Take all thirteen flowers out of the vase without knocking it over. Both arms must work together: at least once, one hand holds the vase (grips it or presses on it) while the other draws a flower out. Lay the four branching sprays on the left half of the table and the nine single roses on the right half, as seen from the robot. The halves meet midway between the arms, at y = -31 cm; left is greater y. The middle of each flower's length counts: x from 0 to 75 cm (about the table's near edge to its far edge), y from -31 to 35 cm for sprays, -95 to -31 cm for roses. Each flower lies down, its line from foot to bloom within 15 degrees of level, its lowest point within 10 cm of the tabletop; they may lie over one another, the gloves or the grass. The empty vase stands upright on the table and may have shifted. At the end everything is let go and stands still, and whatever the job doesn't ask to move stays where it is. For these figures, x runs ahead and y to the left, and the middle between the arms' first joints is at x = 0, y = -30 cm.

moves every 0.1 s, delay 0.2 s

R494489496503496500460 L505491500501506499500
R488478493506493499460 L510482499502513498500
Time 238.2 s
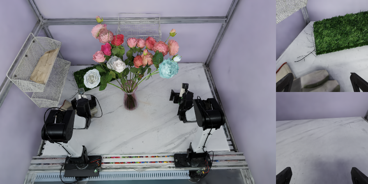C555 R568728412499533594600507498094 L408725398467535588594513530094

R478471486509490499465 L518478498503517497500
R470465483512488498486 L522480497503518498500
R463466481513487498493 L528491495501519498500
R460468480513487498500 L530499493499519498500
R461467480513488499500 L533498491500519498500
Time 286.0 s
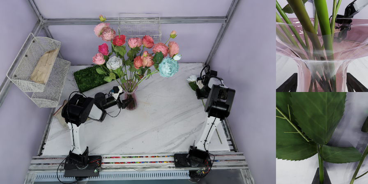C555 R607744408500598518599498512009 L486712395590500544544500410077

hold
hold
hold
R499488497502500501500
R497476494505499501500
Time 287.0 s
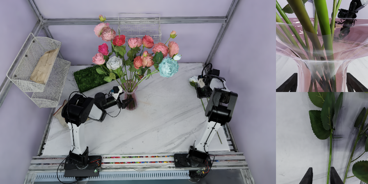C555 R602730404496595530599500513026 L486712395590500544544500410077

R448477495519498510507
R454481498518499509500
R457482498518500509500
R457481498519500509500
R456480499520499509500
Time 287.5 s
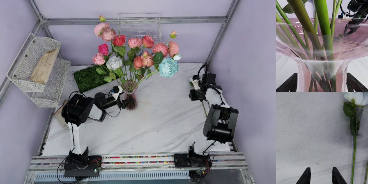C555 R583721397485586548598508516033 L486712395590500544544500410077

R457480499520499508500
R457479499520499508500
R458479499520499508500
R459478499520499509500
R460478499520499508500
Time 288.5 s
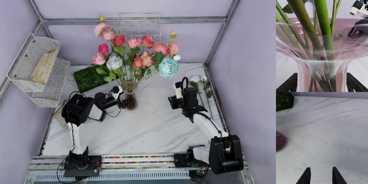C555 R545711387461557573592517535033 L486712395590500544544500410077

R466470499522501506500
R467469499522502506500
R468467499522502507500
R468465499523502507500
R469466499522503507500
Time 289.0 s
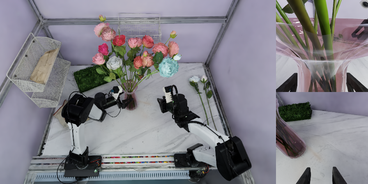C555 R529705383454542578588514545033 L486712395590500544544500410077

R469467500521503506500
R470468500521503505500
R471467500521503505500
R470463501522504504500
R469459503523504505500
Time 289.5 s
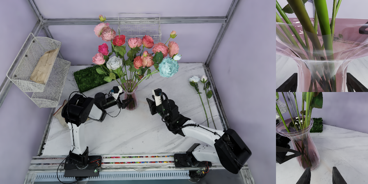C555 R513698380447524581585508552033 L486712395590500544544500410077

R468454504523504505500
R468451506523505506500
R468451506523505506500
R469454506521505505500
R474459507519506505500
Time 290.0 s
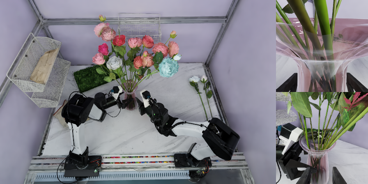C555 R497690379445508583583497555033 L486712395590500544544500410077

R480463508517506505500
R485469508514506505500
R488474507512505504500
R493478504509504504500
R495481504508504504500
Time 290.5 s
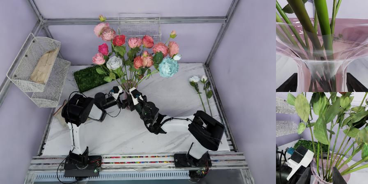C555 R486682382447494584584488553033 L486712395590500544544500410077

R497484505507503504500
R496486506506503504500
R496487505506503504500
R496486506506503504500
R496486506506502504500
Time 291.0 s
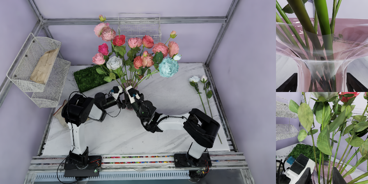C555 R483679384447490584585486551033 L486712395590500544544500410077

R498488505505502504500
R500489503504502504500
R502490502504502504500
R502490502503502504500
R503491502503502504500
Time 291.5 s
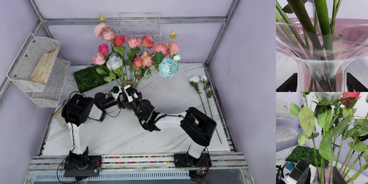C555 R481678385448488584585485551033 L486712395590500544544500410077

R503492502503503504500
R503493502503502503500
R502495502502502502500
R502496501
R501498500
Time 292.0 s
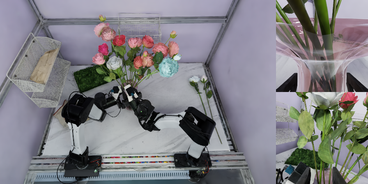C555 R481677385449484584586486550033 L486712395590500544544500410077

hold
R500502500
R500503500
R499503500
R499502500
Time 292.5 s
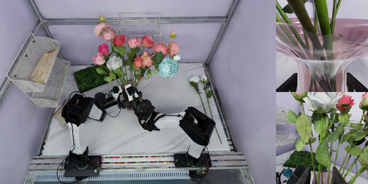C555 R482676386450483585587487548033 L486712395590500544544500410077

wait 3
R497492502
R494483504498499500500
R487476514
R483474523
R481481528
R480496531496498498500
R481510527495497496500
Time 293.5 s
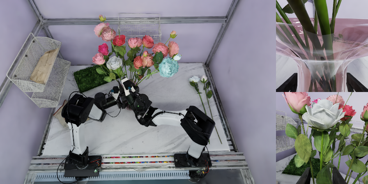C555 R477663392452479585588489547033 L486712395590500544544500410077

R482511522495497496500
R486507515497497498500
R489503511498497499500
R493503506498497500500
R496503503498497500500
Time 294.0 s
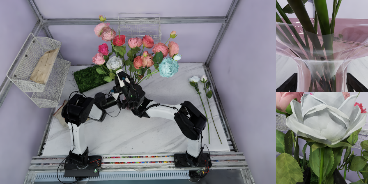C555 R471665401451483586587487547033 L486712395590500544544500410077

R497503501498497500487
R497503501498498500488
R498502501498498501493
R498501501
R499501501
